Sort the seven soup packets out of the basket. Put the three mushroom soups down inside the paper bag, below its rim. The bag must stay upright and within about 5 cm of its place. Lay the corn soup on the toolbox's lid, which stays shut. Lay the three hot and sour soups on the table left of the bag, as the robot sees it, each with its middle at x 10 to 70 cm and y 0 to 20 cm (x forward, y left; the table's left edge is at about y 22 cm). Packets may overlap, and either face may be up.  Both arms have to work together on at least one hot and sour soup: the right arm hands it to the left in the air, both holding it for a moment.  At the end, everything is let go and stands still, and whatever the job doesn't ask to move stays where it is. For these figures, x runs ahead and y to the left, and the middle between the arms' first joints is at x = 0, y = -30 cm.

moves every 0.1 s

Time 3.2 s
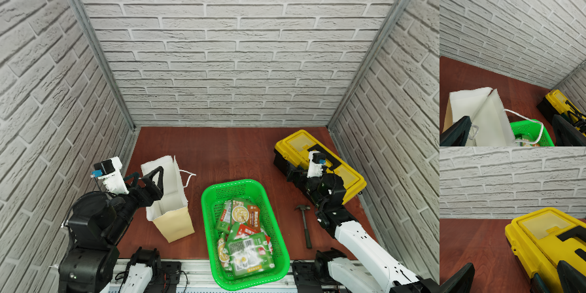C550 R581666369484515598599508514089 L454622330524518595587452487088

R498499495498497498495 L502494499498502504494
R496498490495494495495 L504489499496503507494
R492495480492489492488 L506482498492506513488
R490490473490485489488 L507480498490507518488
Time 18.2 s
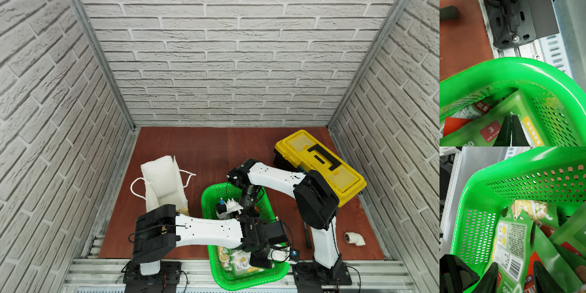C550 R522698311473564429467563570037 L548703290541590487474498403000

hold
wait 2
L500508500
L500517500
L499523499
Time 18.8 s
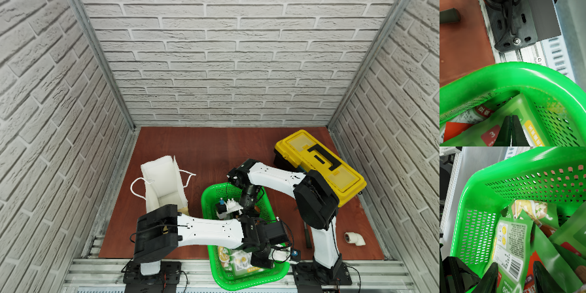C550 R522698311473564429467563570037 L549704290542590488474499403000

L496528499
R501506497 L494526499
R501511495 L495520499
R502514493 L495515499
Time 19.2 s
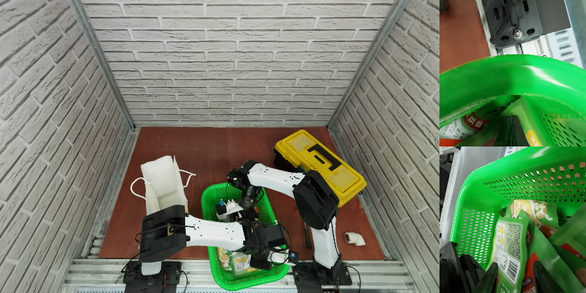C550 R522699311473565429466563570037 L549710290541590488474499403000

R502510494 L495511499
R501508496 L494512499
R501507496 L493514499
R502508495 L492515499499500503500
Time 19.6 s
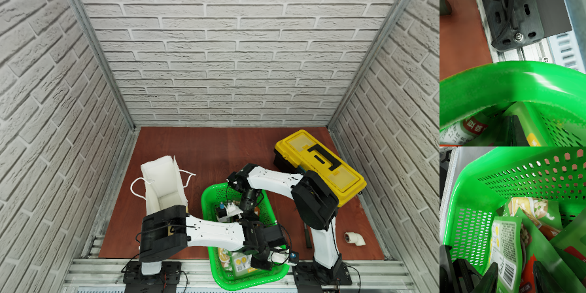C550 R522703310473565429466563570037 L550711290543589488474500403000

R502508495 L491516499499500504500
R501507495 L490517499499500504500
R501505496 L490517499499500504500
R501503497 L489516499499500504500
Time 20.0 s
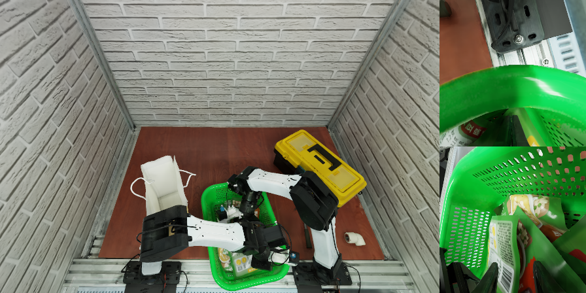C550 R522705308474565429467563570037 L551711290544589488474500404000

R501501498 L489516499499500505500
L488516500499499505500
L488516500499499505500
L488516500499499505500
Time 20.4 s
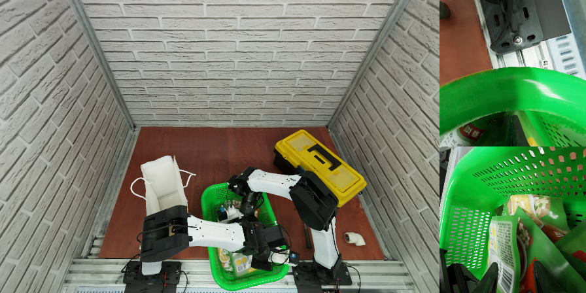C550 R522706308473564428467564569036 L551712290545588487473499404000

L488515500500499505500
L488514500500499506500
L488513501500499506500
L488512502500499506500
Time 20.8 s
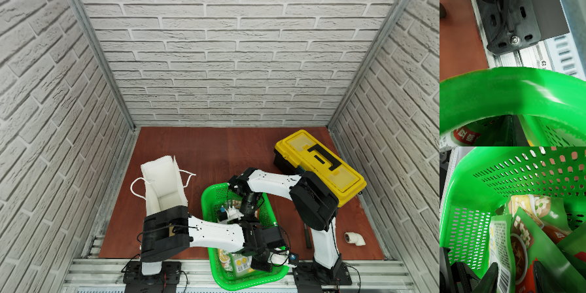C550 R522706308473564428467564569036 L551713289545588486472499404000

L488510501500499506500
L490508502501499505500
L492505503501499504500
L492504503501499504500
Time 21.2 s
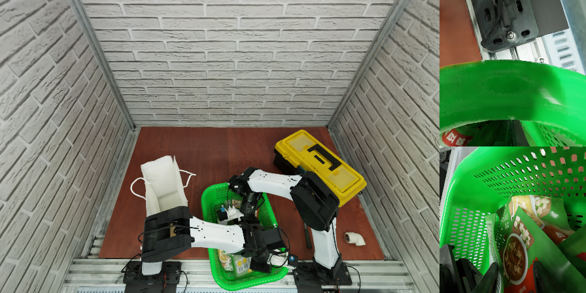C550 R522705308472564428466563570036 L550714288544589485472498404000

L493504503501499504500
L494503503501499503500
L495502503
L497501503
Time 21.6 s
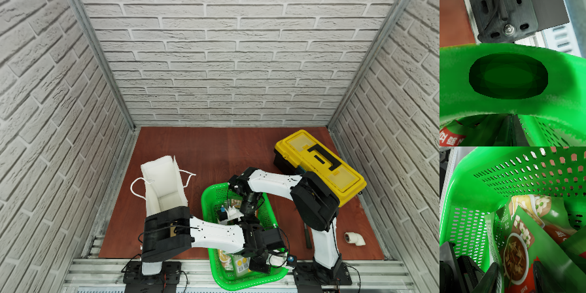C550 R522706308473564429466563570036 L549715288542590485472497404000

L498501503
L499500503
L500500503
L500499503
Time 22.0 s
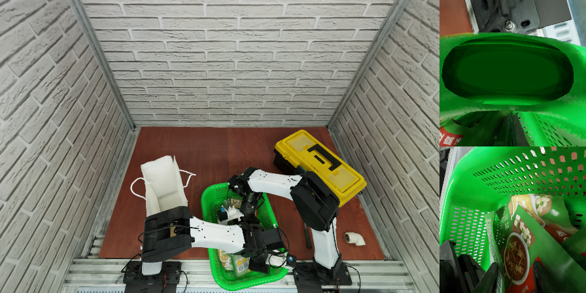C550 R523706308473565429466563570036 L548715288541590486472497404000

L500499502
hold
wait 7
R499498496500496499500
R499497493501492499500
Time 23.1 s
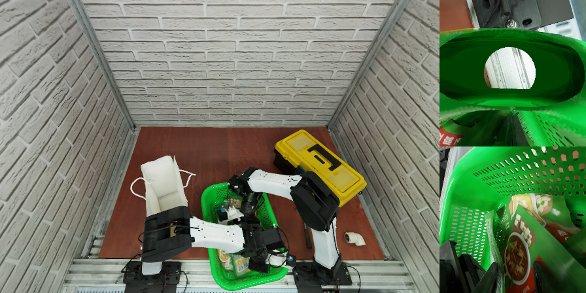C550 R523706308474565429466563570036 L548715289541590486473498404000

R499496490501488498494
R499497489501486497494 L501498500
R500498488500486497493 L503498499
R501499488499487496500 L503497498
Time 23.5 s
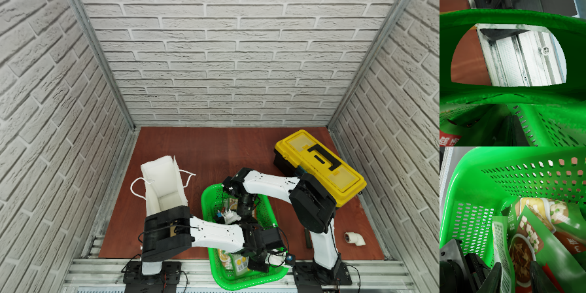C550 R522704305483568429458560568028 L548716289540591487473498404000

R502499488499487495495 L503497498
R502499488499488496500 L503497498
R502499490498490496500 L503497498
R503500492497493497500 L503497498
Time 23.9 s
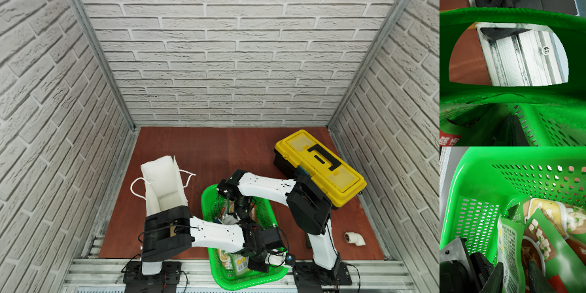C550 R522703303492570429453560565025 L548716289540591487473498404000

R502501495497496497500 L503497498
R501501496497497498500 L503498498
R500501496497498498500 L503497498
R499501496496498499500 L503498498
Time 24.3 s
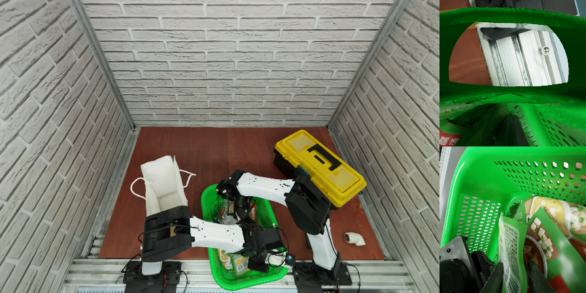C550 R522703303494570429453561564025 L548716289540591487473498404000

R499501496497498499500 L503497499
R500500497 L503498499
R499499498 L503498499
R499498499 L503498499
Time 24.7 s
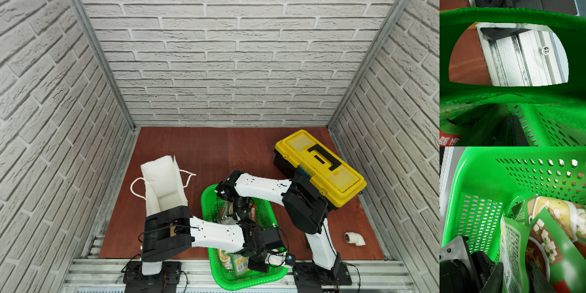C550 R522704302497569428452563562025 L548716289540591487473498404000

L502498499
L502498499
L502498499
L501498499
L501498499
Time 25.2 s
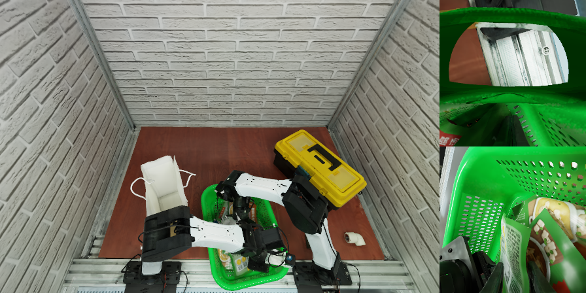C550 R522704302496569427452563562025 L548716289540591487473498404000

L501498499
L501499499
L501498499
L501498499
L501499499
L501499499
R499501501500500500494 L501498499
R499501501500500500494 L500497500
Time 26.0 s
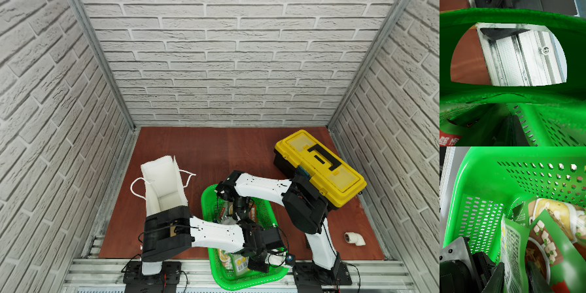C550 R522704302496568427452563562021 L547716289540591487473498404000

R499500501500500500488 L499485500
R500498501500500500490 L498473501
R500496501500500500492 L494459501502499499500
R501495500500500500494 L492449502503498496500
